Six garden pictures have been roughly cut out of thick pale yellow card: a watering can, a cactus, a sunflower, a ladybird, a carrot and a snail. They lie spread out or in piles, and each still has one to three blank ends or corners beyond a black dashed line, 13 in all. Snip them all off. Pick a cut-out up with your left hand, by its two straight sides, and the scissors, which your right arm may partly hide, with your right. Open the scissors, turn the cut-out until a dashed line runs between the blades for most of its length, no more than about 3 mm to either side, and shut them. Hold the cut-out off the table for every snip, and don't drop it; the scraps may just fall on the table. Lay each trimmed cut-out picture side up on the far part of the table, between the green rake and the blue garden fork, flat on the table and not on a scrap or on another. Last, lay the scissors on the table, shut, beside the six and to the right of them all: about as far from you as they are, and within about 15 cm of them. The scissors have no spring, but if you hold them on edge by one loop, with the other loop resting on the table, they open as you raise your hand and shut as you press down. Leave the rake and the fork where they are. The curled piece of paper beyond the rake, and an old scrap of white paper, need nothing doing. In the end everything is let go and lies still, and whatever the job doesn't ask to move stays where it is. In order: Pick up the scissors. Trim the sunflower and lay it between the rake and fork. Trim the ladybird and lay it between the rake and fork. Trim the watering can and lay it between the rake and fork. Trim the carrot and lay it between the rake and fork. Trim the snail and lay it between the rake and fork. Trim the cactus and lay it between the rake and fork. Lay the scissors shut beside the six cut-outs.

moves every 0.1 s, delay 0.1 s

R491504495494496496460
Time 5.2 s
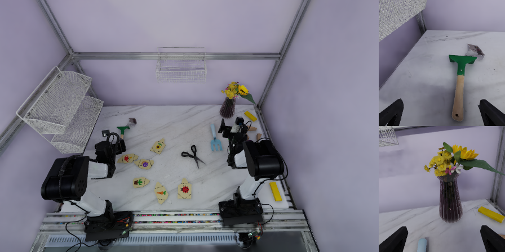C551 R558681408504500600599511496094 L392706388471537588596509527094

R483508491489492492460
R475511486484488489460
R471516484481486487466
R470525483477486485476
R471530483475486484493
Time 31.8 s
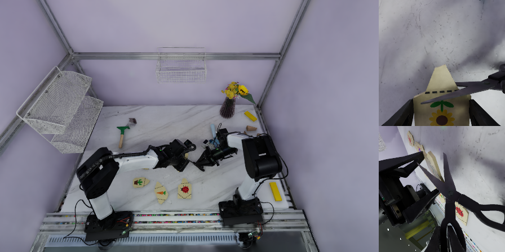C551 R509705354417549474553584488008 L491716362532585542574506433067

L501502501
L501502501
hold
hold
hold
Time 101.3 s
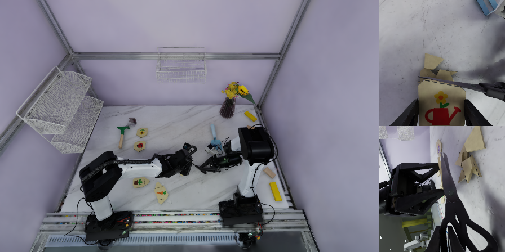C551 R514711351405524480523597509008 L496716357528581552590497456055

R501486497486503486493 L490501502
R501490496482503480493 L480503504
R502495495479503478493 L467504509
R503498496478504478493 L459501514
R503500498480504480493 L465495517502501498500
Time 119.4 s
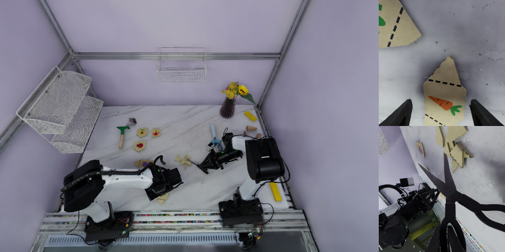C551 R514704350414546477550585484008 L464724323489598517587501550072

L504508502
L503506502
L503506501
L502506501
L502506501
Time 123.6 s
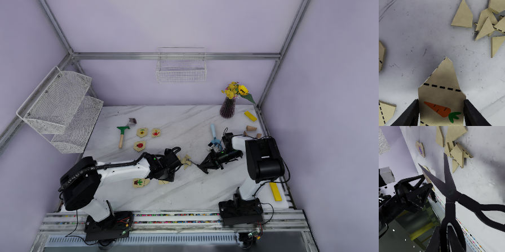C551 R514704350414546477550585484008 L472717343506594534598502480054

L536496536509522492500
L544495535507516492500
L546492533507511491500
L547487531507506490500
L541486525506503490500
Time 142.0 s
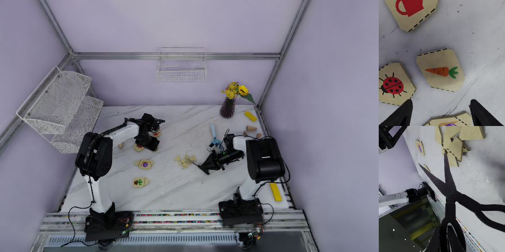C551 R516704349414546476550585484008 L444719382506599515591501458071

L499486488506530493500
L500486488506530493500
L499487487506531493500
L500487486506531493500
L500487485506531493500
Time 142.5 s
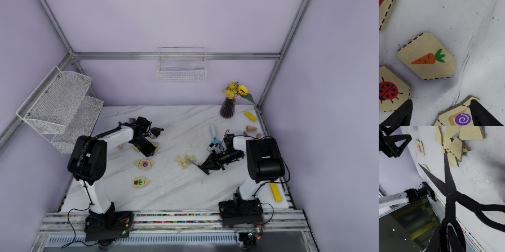C551 R516704349414546476550585484008 L442720376514598513572499431071

L500487485505531493500
L500488484505531492500
L501488484504531492500
L500489481504531492500
L501489480503531492500
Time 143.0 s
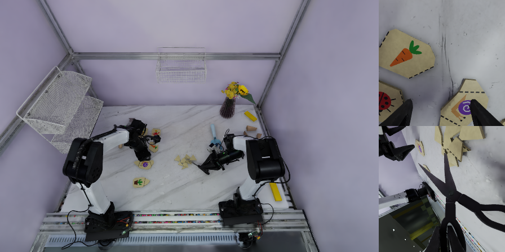C551 R516704349414546476550585484008 L441721371522597508544498410071

L500489478503531492500
L500489478502531492500
L499489477502529492500
L500489478501526492500
L500489479501523493500
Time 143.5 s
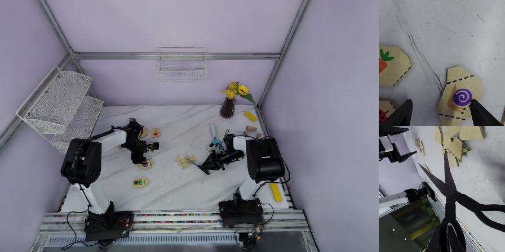C551 R516704349414545476550585484008 L439722366527596501511498401071

L502488484501516493500
L502488484500515493500
L501488483500515493500
L500489481499516493500
L501490482499514493500
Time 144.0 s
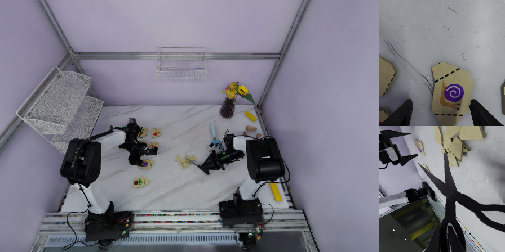C551 R516704349414545476550585484008 L438722363529596496491498400071

L502490484499510494500
L502490486498506494500
L502489488498503494500
L503489488498502494500
L503489489498501494500
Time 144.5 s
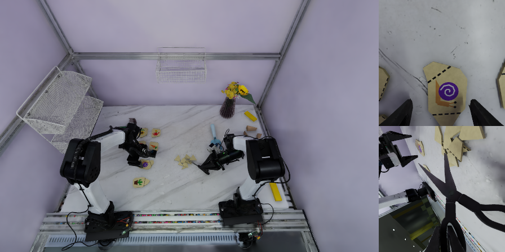C551 R516704349414545476550585484008 L438722361529595493482499402071

L503489490498501494500
L502490491499501495500
L502492494500501497500
L502496496
hold
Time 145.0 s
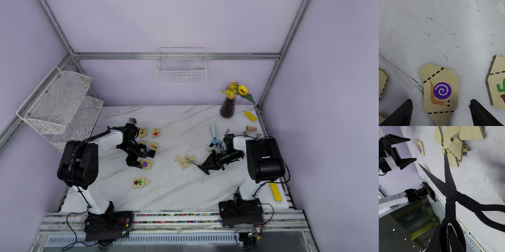C551 R516704349414545476550585484008 L438719359533594492480498402071

hold
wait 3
L498507502
L497511503
L497514504
L496515506
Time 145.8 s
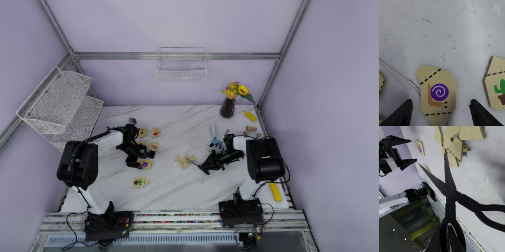C551 R516704349414545476550585484008 L438720358534594491480498402071

L497516506
L497516506
L498515505
L498515505
L498514505
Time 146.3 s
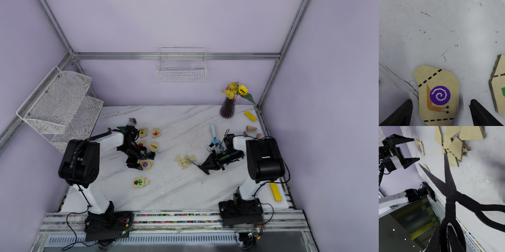C551 R516704349414545476550585484008 L438723358534594491480498402071

L498512505
L498509505
L498507504
L498507503
L498507503
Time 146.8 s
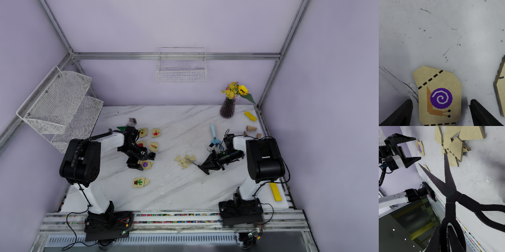C551 R516704349414545476550585484008 L438725359534594492480499402071

L498507503
L498506502
L498503502
L499501501
hold
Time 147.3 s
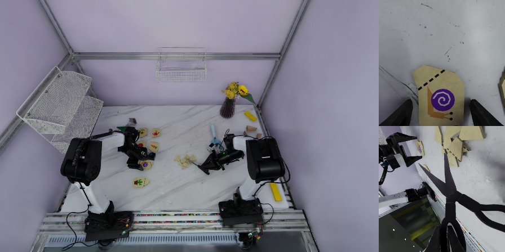C551 R516704349414545476550585484008 L438726359534594491480498402071

hold
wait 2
L499501500500501500495
L499501500500501500495
L499500500500500500490
L500500500499500500490
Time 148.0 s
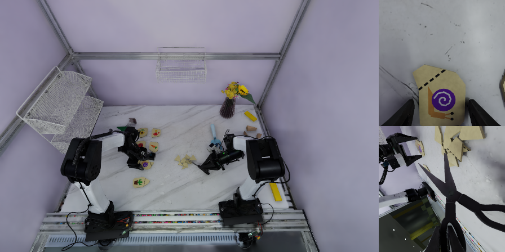C551 R516704349414545476550585484008 L438726360534594492480499402065

L500500500499500500490
L500500500499500500490
L500500499499500501490
L500500499499500501490
L499500499499500500495
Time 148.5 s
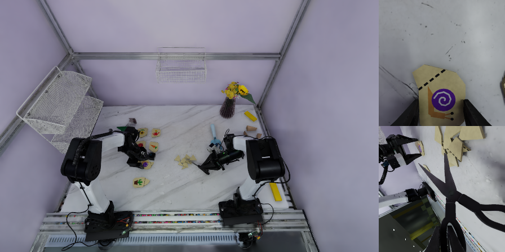C551 R516704349414545476550585484008 L438726360534594492479499402054

L499500499499500500495
L500494499499500500495
L500488499500500500505
L500479499
L500471502
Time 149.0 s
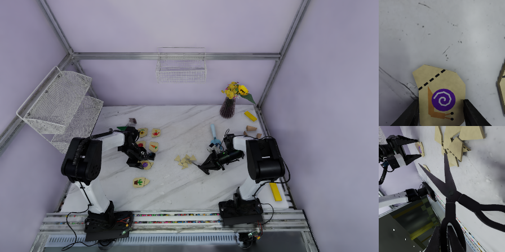C551 R516704349414545476550585484008 L437726359533594489479496402054

L503464504503499499500
L505460503504498499500
L519468498505493496500
L533478492506488494500
L535487491506488493500
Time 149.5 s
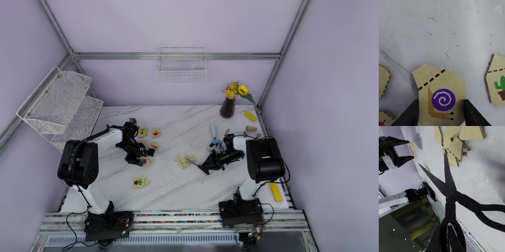C551 R516704349414545476550585484008 L439717359534594491482497402054

L541491492507485491500
L544491499509482489500
L544490502510483489500
L548488503512482487500
L549488505513480487500
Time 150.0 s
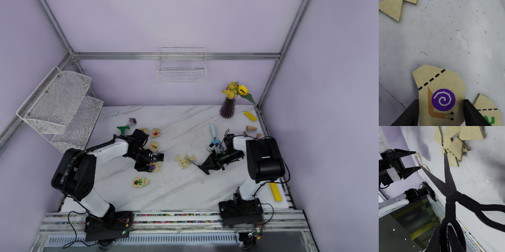C551 R516704349414545476550585484008 L452718351537593499497500400054

L545487506513481488500
L546486509514481488500
L548485512515479488500
L545485512514481488500
L546484521512484489500
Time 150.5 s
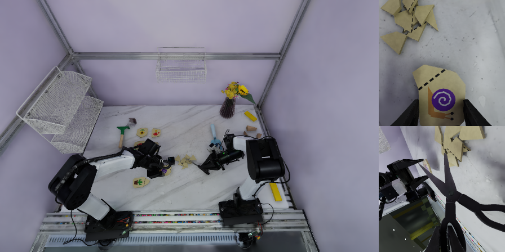C551 R516704349414545476550585484008 L468720347541590513514507401054

L545483531511487490500
L543485533509490492500
L543483530509494492500
L539481525509496492500
L535482521508497492500
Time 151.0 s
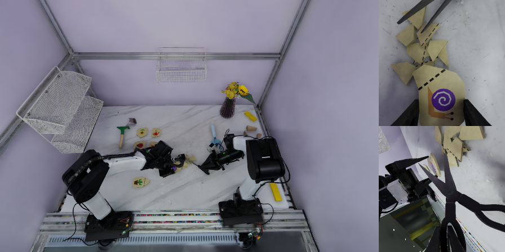C551 R516704349414545476550585484008 L480721352541589521525511404054

L527483516507498493500
L525483512507498493500
L524483510507498493500
L526483508506499493500
L525483509506499493500
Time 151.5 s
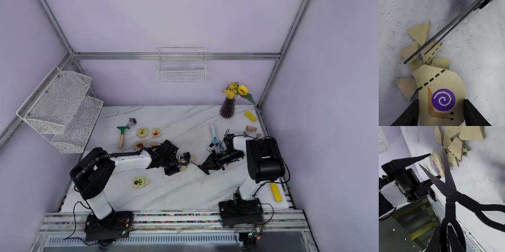C551 R516704349414545476550585484008 L486721354541588523526512404054

L521483510506499493500
L520483508506499493500
L520484506506499494500
L523483505506499494500
L521483506506499494500
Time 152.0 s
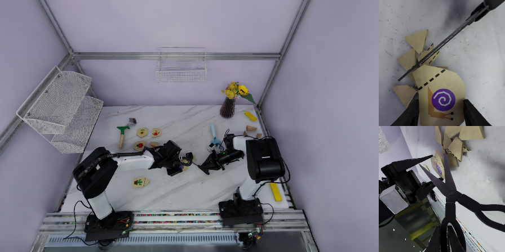C551 R516704349414545476550585484008 L489721354542588523527512404054

L517484507506499494500
L514485508505499494500
L514485508505500494500
L514485508505500494500
L514485508505500494500
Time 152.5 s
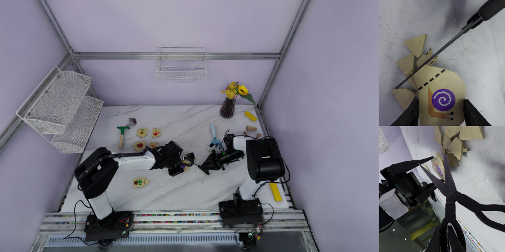C551 R516704349414545476550585484008 L490720354542588524527513405054

L513486507505500494500
L510489506504500495500
L506492504503500496500
L505493503503500497500
L503495501
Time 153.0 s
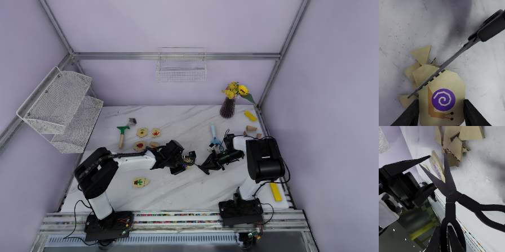C551 R516704349414546476550585484008 L493718355545585527528515405054

L500497500
L498498500
L498498499
L498499499
L498499499
L498500499
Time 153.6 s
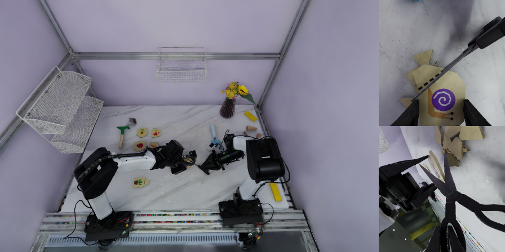C551 R516704349414546476550585484008 L494717356546584528528516405054

L498501499
L498502499
L498502499
L498502499
R501503500504499506493 L498502499
R502507499509498512493 L498502499
R503510498512497517493 L498502499
